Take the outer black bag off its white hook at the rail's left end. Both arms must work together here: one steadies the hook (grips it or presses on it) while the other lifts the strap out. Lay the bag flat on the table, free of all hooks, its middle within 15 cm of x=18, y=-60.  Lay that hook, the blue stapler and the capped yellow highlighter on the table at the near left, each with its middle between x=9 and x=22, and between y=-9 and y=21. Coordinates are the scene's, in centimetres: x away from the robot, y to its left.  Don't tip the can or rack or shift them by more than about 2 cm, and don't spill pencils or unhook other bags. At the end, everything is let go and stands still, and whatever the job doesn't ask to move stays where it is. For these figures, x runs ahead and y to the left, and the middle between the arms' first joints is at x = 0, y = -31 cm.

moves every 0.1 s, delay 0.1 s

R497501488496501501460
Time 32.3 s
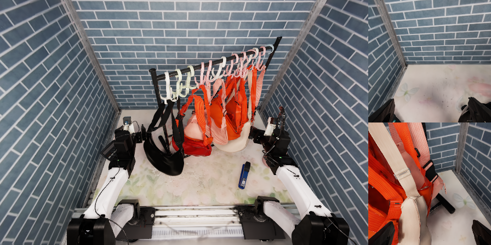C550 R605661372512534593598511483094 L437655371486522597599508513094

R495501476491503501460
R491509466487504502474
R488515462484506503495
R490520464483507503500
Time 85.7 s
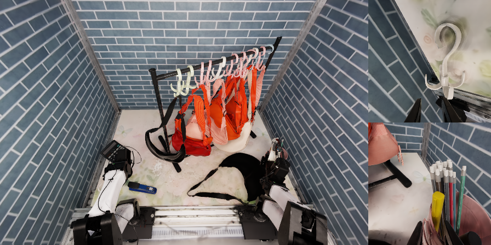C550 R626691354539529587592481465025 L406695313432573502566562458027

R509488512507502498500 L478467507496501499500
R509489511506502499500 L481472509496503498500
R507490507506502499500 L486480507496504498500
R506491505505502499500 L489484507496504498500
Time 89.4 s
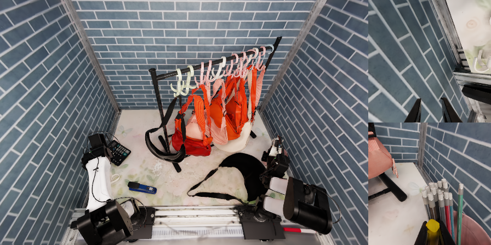C550 R630688360542522588590482461013 L391676319433574499567560456027

R500501500500500500495
R499486503500500500507
R497471506
R496455509
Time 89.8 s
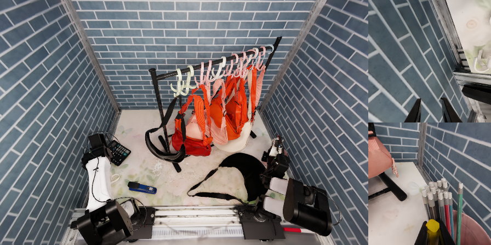C550 R630687360542522588590482461013 L391676319433574499567560456027

R495448512
R495456511496500502500
R495464509494500503500
R495464507493501503500
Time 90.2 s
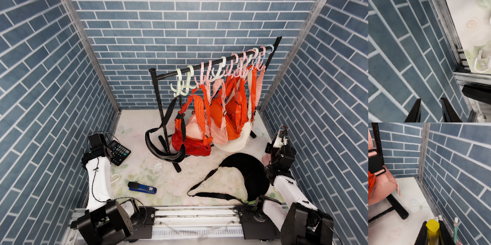C550 R629668364542516589590481461013 L391676319433574499567560456027

R494459505495501503500
R484465496493496502500
R475473486491492502500
R470483480489490502500
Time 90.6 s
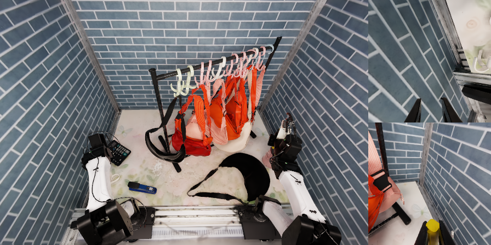C550 R626654365540520589591481463013 L391676319433574499567560456027

R463493482487488501500
R457500485486487501500
R454505486486486501500
R467504489489490500500
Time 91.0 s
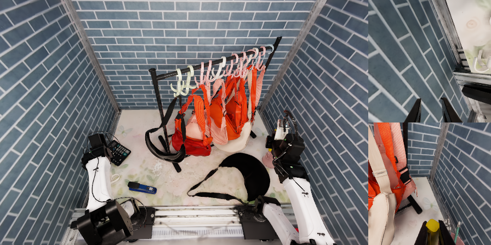C550 R613650359528529591595479477013 L391676319433574499567560456027

R470502488491492499500
R467501488492493499500
R459500487493491499500
R471496489495494500500
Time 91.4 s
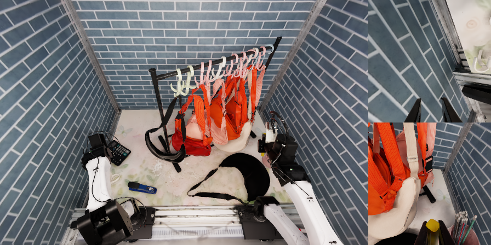C550 R600653356516539591597476493013 L391676319433574499567560456027

R475497489495496501500
R473499489495496501500
R463499488495493501500
R472499491496495501500
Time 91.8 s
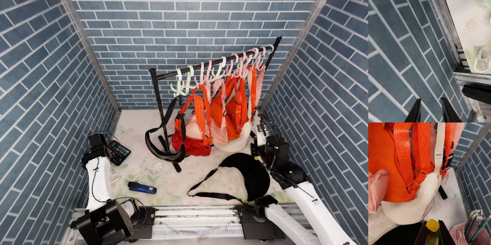C550 R589654352507544589597475505013 L391676319433574499567560456027

R475499492495496502500
R472500492495496502500
R463501490495494502500
R470499492496496502500
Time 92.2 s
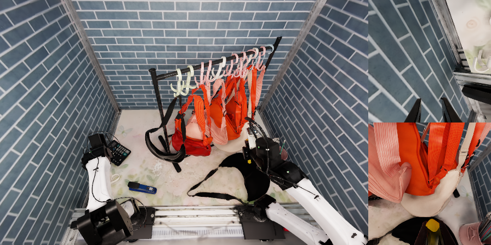C550 R578656348498550587596476516013 L391676319433574499567560456027

R473500492496497502500
R471499492496497502500
R463499490496495502500
R471498493497496502500
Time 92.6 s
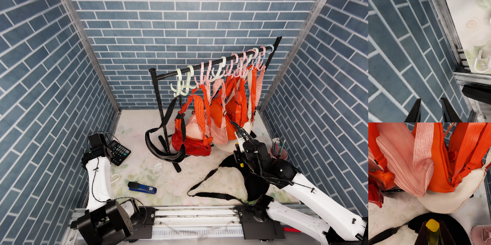C550 R566659345490556582594477527013 L391676319433574499567560456027

R472498493497497502500
R470499492497497502500
R461497489497495503500
R469497492498496503500
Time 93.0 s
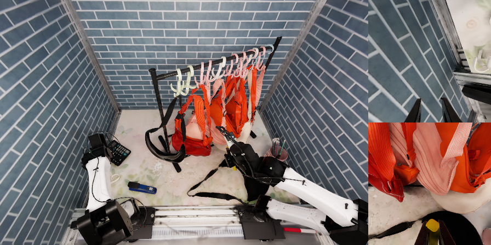C550 R555662341484561578591478536013 L391676319433574499567560456027

R470499493497497503500
R468499492497497502500
R459499490496495502500
R468499493497496502500
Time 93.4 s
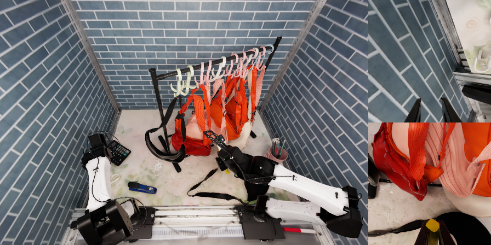C550 R544664338478564573588480544013 L391676319433574499567560456027

R469500493497496502500
R465500493497495503500
R455501490496493503500
R462501493496494503500
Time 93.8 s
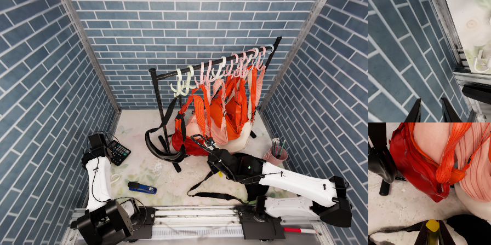C550 R534666335475568569584480550013 L391676319432574499567561456027

R460501493496494504500
R457501494495494505500
R450502492495492505500
R458501493495493505500
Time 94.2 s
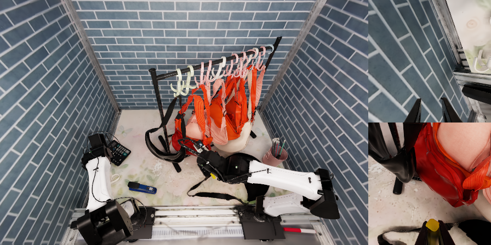C550 R523670332472571564581482556013 L391676319432574499567561456027

R458502493495493505500
R455502494495493505500
R448505494494491504500
R457504494495492504500
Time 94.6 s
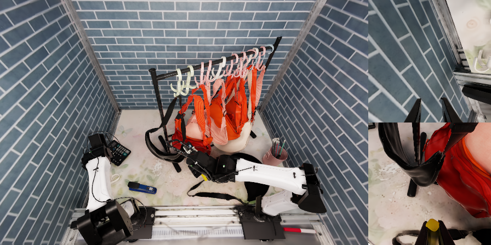C550 R512672331467574559577485562013 L391676319432574499567561456027

R457505495495492504500
R455505495495491504500
R447506495495490504500
R456506495495491503500
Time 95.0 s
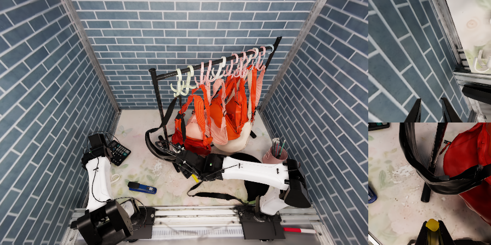C550 R501676330463577552573490567013 L391676319432574499567561456027

R457507495495490503500
R455507496495490503500
R449508497494489503500
R457508497495490502500
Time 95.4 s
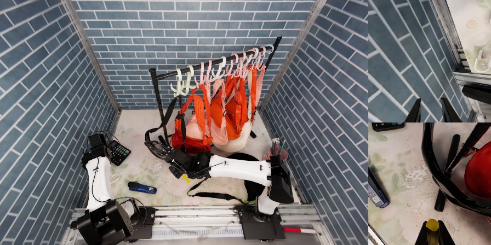C550 R489679330459579545568494573012 L391676319432574499567561456027

R459510496495489502500
R458511496494489502500
R451513498494488502500
R461513498495490501500
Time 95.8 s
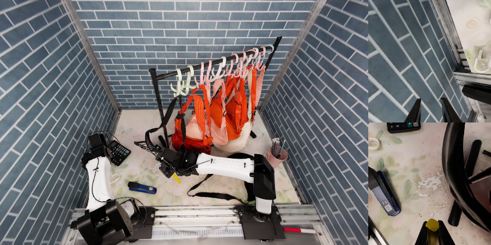C550 R476683329454580538562499579012 L391676319432574499567561456027

R464517498494489500500
R464518498493488500500
R456519499492487500500
R467519500493489499500
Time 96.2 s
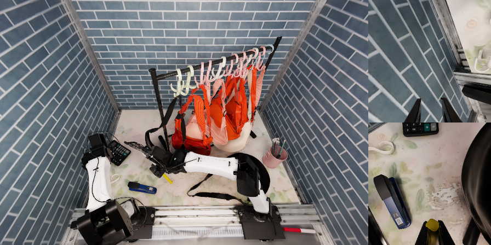C550 R464687329449581529554504584012 L391676319432574499567561456027

R472525500492488498500
R473529499491486498500
R466531500490484499500
R476527498492487498500
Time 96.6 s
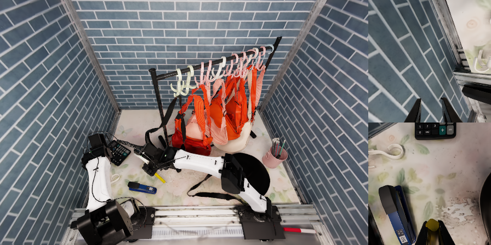C550 R453693331446582519546509588012 L391676319432574499567561456027

R482533496494491497500
R486535494495494497500
R483532496497496499500
R485533497497497499500
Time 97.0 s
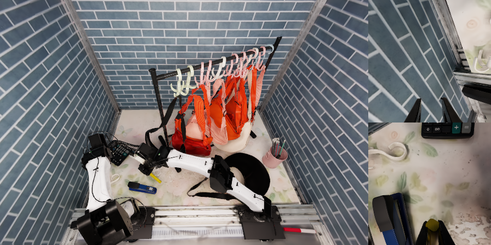C550 R446701332446583512540513591012 L391676319432574499567561456027

R489531497498497499500
R491531497498497498500
R494527496498497498500
R495525495498498498500
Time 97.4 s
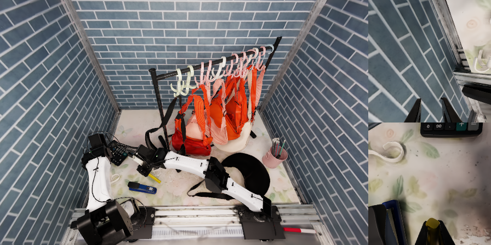C550 R443706333446583511540513591012 L391676319432574499567561456027

R496523494498498498500
R495523495498498499500
R495524495498498499500
R494524494
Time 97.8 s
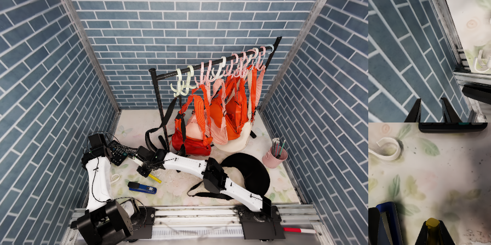C550 R443709333446584511540513591012 L391676319432574499567561456027

R494524494498498499500
R495522493498498499500
R496519493
R496515493
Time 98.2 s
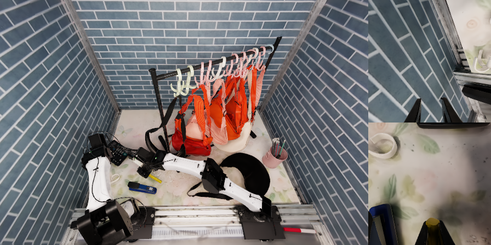C550 R442712333447584511540513591012 L391676319432574499567561456027

R496514493
R496514494
R496514493
R496512494
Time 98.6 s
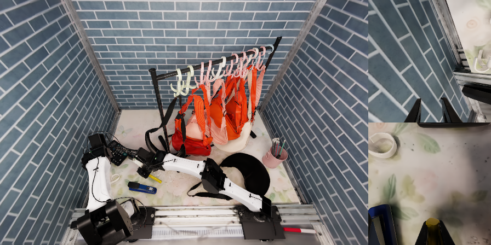C550 R442713333447584511539514591012 L391676319432574499567561456027

R498509495
R499505496
hold
hold
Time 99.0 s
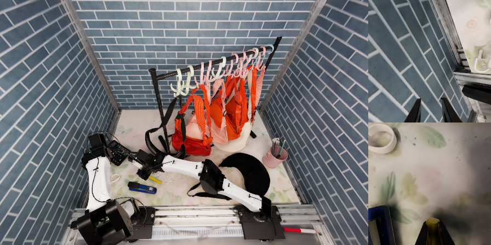C550 R441717331447584509538515591012 L391676319432574499567561456027

R500498501
R500498501
R500498501
R501498501
R501498501
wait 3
R501499501501500500518
R501499501501500500518
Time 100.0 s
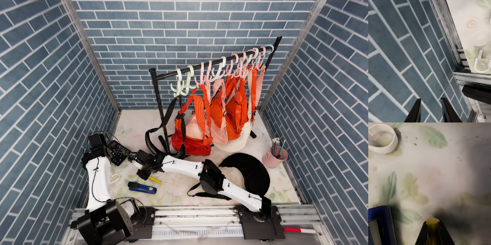C550 R441717331447584508538515591015 L391676319432574499567561456027

R501499501501500500511
hold
hold
R499496501
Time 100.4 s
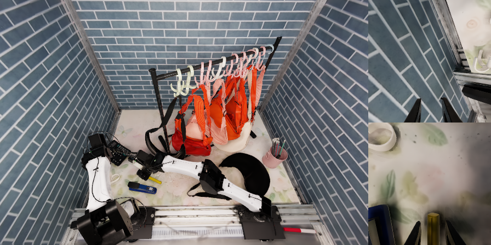C550 R441718331448585508538515591029 L391676319432574499567561456027

R505484501
R511472500
R513452500502500505500
R510432503503500510500
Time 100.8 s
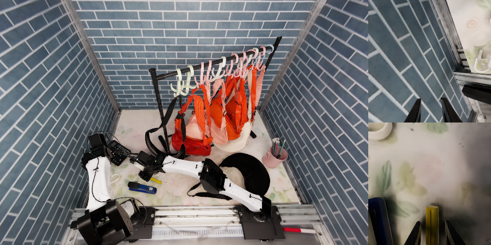C550 R445718330450586507538514591029 L391676319432574499567561456027

R504429506504500513500
R500435507504500513500
R499459507503500509500
R500481505501500504500
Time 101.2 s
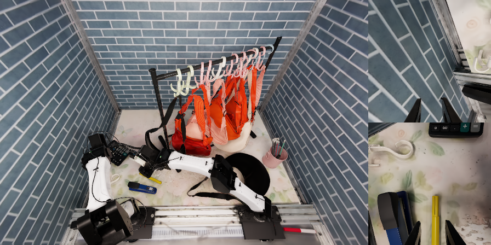C550 R447699330442581510536514592029 L391676319432574499567561456027

R501494503
R501497503
R501497503
R501496502
R501497502
R501497502
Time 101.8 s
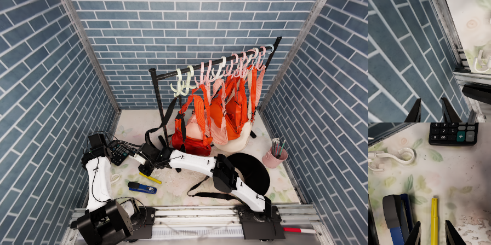C550 R446697330440580511536514592029 L391676319432574499566561456027

R501497501
R500497500
R500497499
R499496499
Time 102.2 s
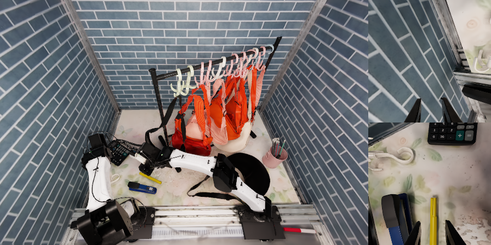C550 R447697331441580510536515592029 L391676319432574499566561456027

R499496500
R499496500
R498496500
R499496500
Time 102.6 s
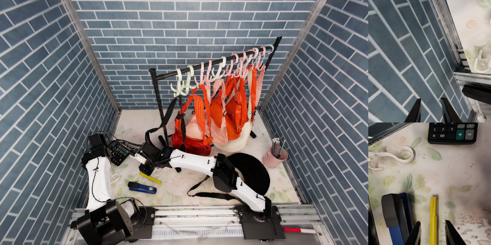C550 R447697331441580510536515592029 L391676319432574499566561456027

R499497500
hold
hold
hold
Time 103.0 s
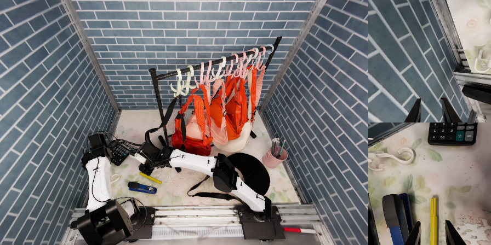C550 R447697331441580510536515592029 L391676319432574499566561456027

hold
hold
hold
hold
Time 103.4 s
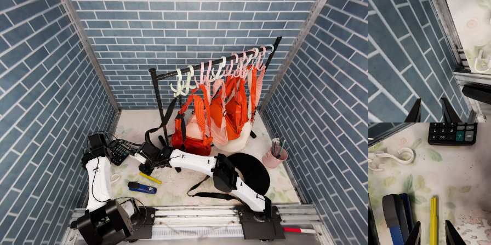C550 R447697331441580510536515592029 L391676319432574499566561456027

done
